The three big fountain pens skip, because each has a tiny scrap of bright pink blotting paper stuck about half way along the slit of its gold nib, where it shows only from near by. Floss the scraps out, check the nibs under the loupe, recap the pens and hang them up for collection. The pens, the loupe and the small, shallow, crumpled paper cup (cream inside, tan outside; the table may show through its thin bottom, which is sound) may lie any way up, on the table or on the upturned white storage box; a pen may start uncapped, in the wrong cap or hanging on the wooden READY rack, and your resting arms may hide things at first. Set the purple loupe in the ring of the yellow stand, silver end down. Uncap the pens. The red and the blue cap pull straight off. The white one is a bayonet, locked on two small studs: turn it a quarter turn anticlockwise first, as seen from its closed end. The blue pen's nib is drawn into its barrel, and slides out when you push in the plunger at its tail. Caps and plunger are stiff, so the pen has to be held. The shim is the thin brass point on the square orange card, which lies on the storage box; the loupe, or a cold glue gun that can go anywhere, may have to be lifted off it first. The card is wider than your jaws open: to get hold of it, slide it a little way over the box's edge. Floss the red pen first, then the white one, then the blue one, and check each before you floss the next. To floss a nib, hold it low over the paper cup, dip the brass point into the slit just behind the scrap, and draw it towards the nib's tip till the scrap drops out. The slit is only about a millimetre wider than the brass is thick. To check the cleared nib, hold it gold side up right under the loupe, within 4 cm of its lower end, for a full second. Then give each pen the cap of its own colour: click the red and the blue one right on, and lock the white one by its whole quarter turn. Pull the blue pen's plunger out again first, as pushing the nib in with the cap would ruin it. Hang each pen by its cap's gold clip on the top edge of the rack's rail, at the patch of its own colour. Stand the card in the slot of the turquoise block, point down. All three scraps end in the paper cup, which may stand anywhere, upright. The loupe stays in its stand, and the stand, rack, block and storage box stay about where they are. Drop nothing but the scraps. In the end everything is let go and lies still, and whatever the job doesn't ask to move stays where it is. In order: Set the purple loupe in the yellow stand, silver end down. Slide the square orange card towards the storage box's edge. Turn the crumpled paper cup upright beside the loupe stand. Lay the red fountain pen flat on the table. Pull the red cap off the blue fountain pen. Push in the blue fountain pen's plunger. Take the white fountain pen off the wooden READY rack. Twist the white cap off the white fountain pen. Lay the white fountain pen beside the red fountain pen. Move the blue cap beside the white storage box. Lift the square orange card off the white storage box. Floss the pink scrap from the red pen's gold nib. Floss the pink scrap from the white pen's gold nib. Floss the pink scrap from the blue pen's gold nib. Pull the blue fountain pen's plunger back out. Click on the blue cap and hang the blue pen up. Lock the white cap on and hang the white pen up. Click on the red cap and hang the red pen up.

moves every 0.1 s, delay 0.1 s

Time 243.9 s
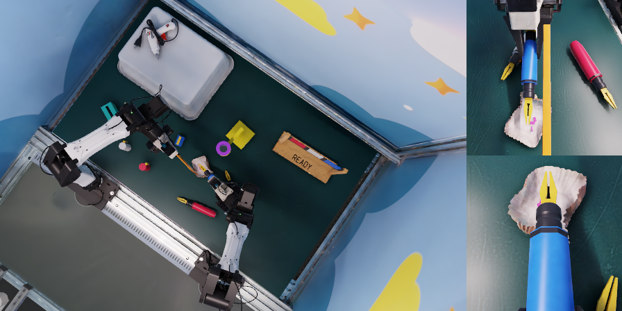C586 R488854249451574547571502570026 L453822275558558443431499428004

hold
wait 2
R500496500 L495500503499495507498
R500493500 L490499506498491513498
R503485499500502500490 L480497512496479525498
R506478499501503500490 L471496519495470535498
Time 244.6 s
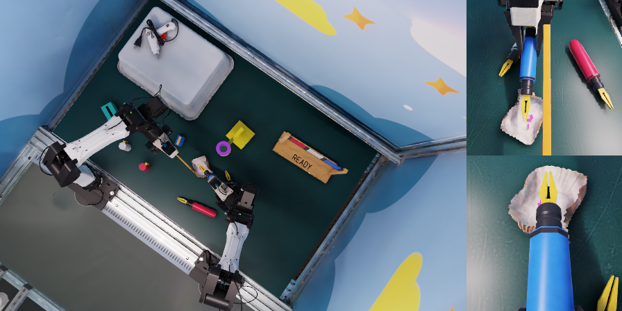C586 R488853249451574546571503570026 L451823275557560444434493425004

R521473496506514503490 L466493524495461541498
R536471495511524506490 L462493526496456544498
R544475495514531509490 L459497526496451545498
R543479498515533510490 L457499526496447545498
R527481516512524508490 L455499527498444542498
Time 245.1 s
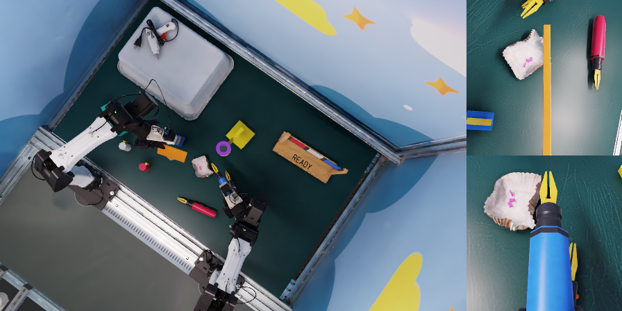C586 R498846245462567564586501551026 L440819282547580463482468407004

R513481531510516506490 L455497528501442539498
R502481542508509502490 L454496529504440536498
R498485545505506500490 L454494530507439533498
R502486539504505498490 L454494531510437530498
R507485532505505497490 L454493532513436527498
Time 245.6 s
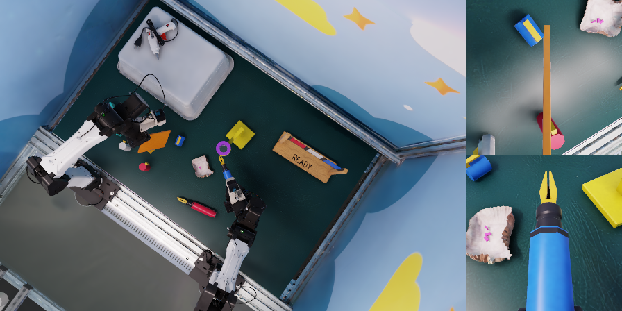C586 R499844253466560573592506538026 L426818289524596486556475421004

R509488521504505497490 L456492531515440523498
R508491515503504497490 L459491530517444519498
R508492512503503497490 L459489530520443516498
R507492512503503497490 L457488532524441515498
R507492512503502497490 L454487533527439513498
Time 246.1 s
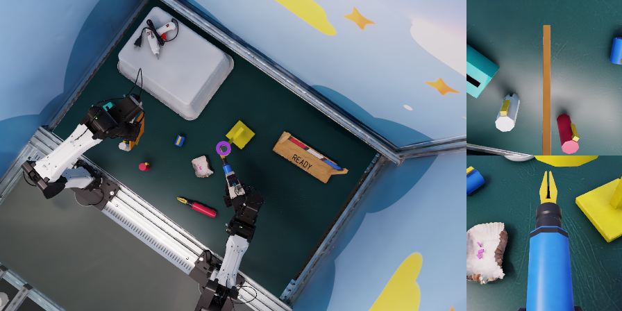C586 R499842257468559574593506535026 L413816297502600508596500474004

R507493511503502497490 L452488533530438511498
R506493509503502497490 L453493530531443509498
R504496506502501498490 L454497528531447508498
R502498503 L463507523525461507498
R501499502 L472515520521473505498
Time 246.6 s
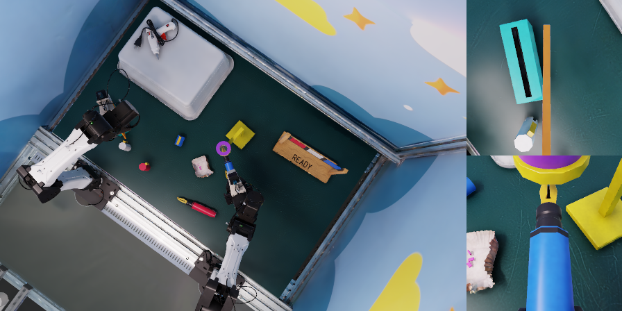C586 R501840260471558576594503534026 L399816304478593529590507544004

L481514516515484504498
L487509514513490504498
L492499514511494504498
L493496513509496504498
L492494511508497505498
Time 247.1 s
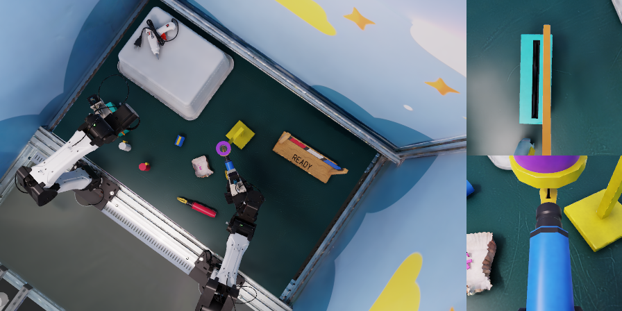C586 R501840260471558576594503533026 L396822305474591532584504555004

L492494510507498506498
L491494509507498506498
L490494509507498506498
L491495508506498506498
L493496506505499505498
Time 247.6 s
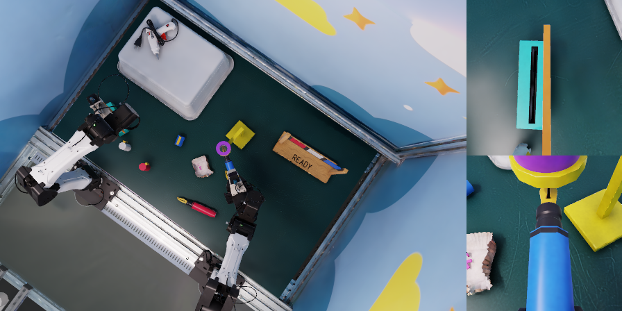C586 R501840260471558576594503533026 L395822306473590535583503556004

L495497504503499504498
L497499502
hold
hold
hold
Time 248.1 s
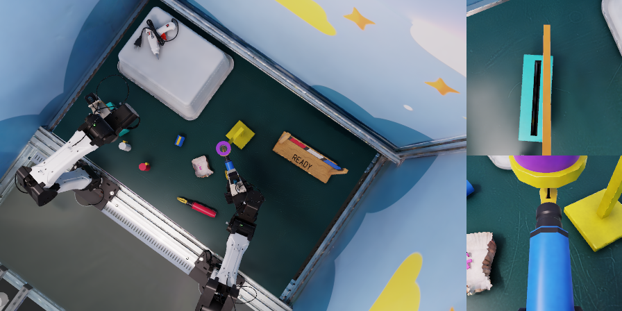C586 R501840260471558576594503533026 L393820308469587539582503557004

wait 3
R502501493 L499503501
R504502487 L497505501499501500498
R508504473 L494509502499503500498
R511506460 L490512503499504500498
R516512462499503500490 L489511504500505498498
R519517472500506500490 L491509505501505497498
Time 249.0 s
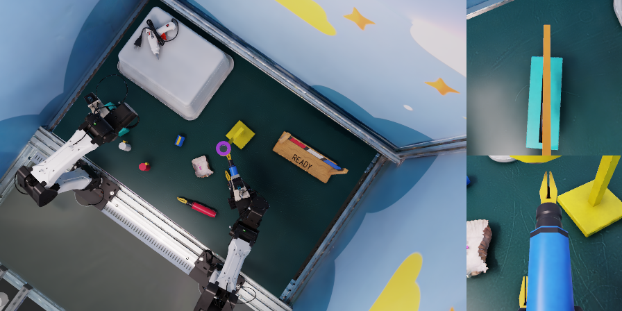C586 R505841254474558577595502531026 L390824308467587537582507557004

R527530495499514501490 L496505504501505497498
R538538513500521501490 L500504504501505497498
R542540524501524500490 L503502503501505497498
R543536525502525498490 L503500501501504496498
R533527518504519497490 L504499501500503496498
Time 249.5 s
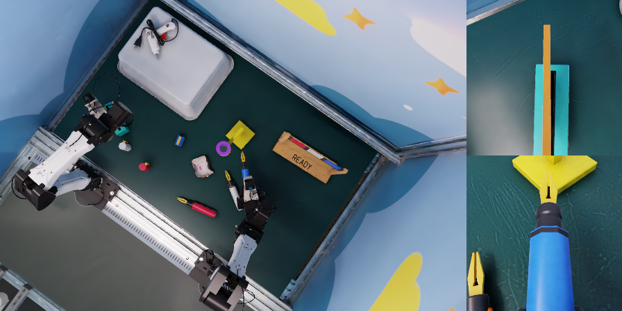C586 R516856254486561578599506513026 L387827309468587538584507555004

R522522512505513496490 L503499500500502497498
R513515506505508497490 L503502500500502497498
R507511502504505497490 L503505500500502497498
R504505500503504498490 L502508500500501497498
R503503499502503498490 L502510501
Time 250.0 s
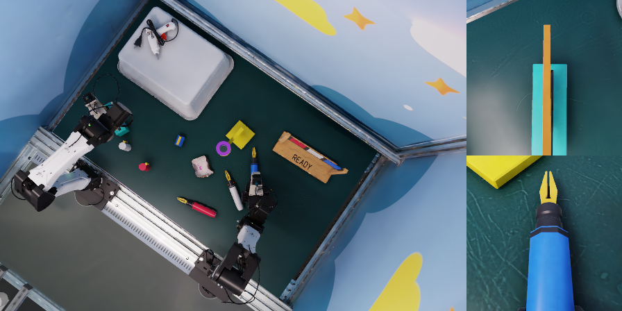C586 R523865258497559580600503502026 L387828309469587539584506554004

R501503497501503499490 L502509500
R500504496 L502508500
R499505495 L502504500
R499506494 L502503500
R499506494 L502503501
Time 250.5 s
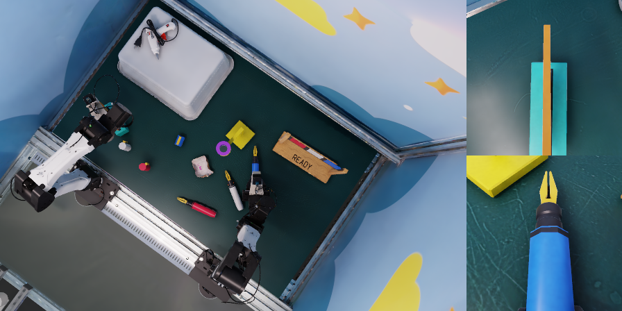C586 R523864259499557582600502501026 L387830309470587539584505554004

R499505495 L502503501
R500503497499501500524 L502503501
R500501499500500500524 L503503501
R500500500500500500521 L503503500
R499501499 L503503500
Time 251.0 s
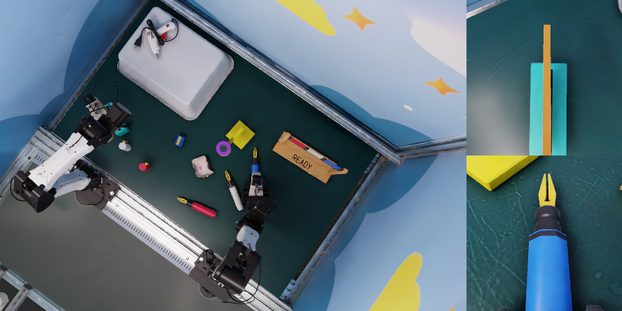C586 R523865258500558582600502499048 L387830309470587540584504553004

R499502498 L503503500
R499502498 L503503500
R499502498 L503503500
R499502498 L503503500
R499502498 L503503500
R499502499 L503503500
L503503500
L503503500
L502503500
L502503500
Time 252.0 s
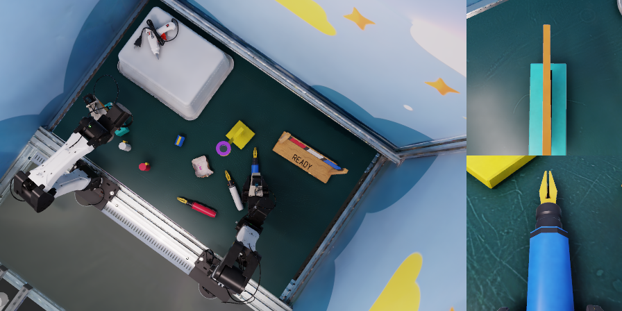C586 R523865258499558581600502499048 L387831310471587540585504553004

L502502500
L500498500
L499496500
L499496500
L499496500
R500495499 L499497501
R500490498 L499498501
R501478496 L498501502
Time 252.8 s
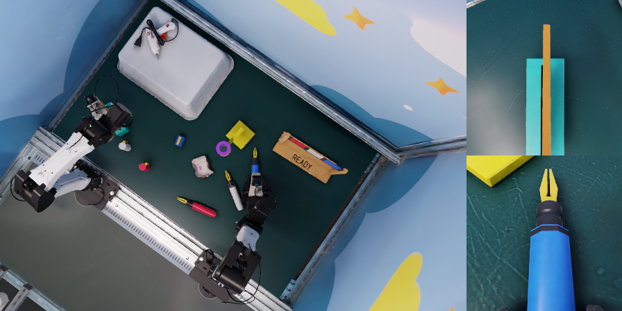C586 R523865257499559581600503499048 L388832309472588539585503553004

R501467495 L498505503
R502459497495500500500 L497506505
R501460500488501502500 L496507507
R502465505472502505500 L496507508
R498473504459503507500 L496506507
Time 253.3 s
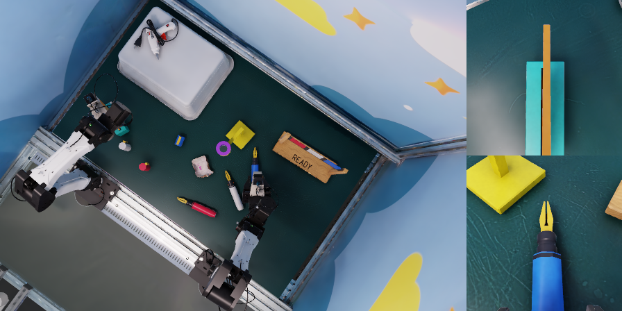C586 R524852259500562579600503498048 L387833310472588539584503553004

R495493499446502507500 L497505505
R492515488437502506500 L498505503
R491543476429501504500 L500506500502501502498
R491551469427499501500 L500508499504500503498
R493537463444499499500 L501509497507500504498
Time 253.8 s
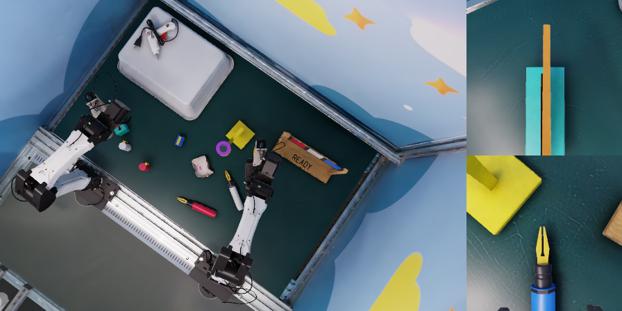C586 R525845273498593536600503498048 L387834312472588539585504553004

R495519460461499499500 L501508496509499506498
R497502459476501500500 L501506495512499506498
R501493475487501499500 L500504496513498505498
R502495486493501499500 L499504496513497505498
R502498489494501500500 L499505495512497504498
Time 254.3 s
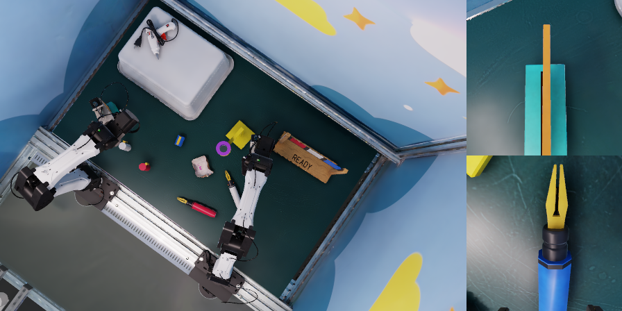C586 R522853266499600499600501500048 L388837310466581547586506551004

R502499491496501500500 L499503496511497503498
R502499493496501500500 L498502497510497503498
R501500494 L497501499507497502498
R501500496 L496501500505497502498
R501501498 L496501501504498501498
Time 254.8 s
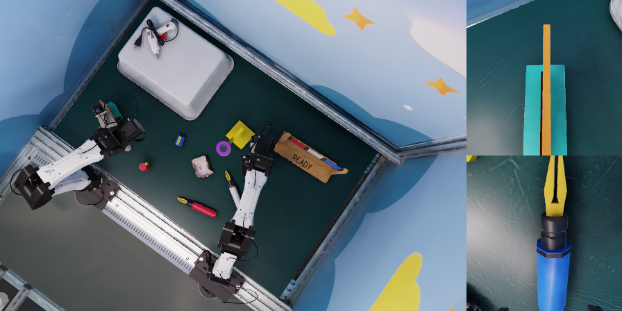C586 R522852264499600495600501499048 L389838308464576554585504552004

L496501500503499502498
L496501500503499502498
L496501500502499502498
L496500501
L497500501
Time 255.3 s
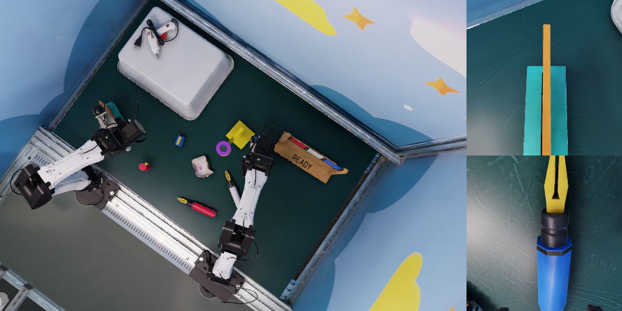C586 R522853263499600494600501499048 L389838308463574555584503553004

L498500500
hold
hold
hold
hold
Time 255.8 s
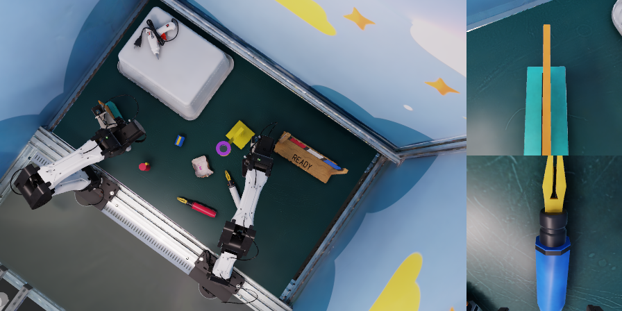C586 R523852263499600494600501499048 L389838308462574556584503554004

L500501500
L500502500
L500505500
L500507499
L500509499
L501508499
L501507499
L501505499
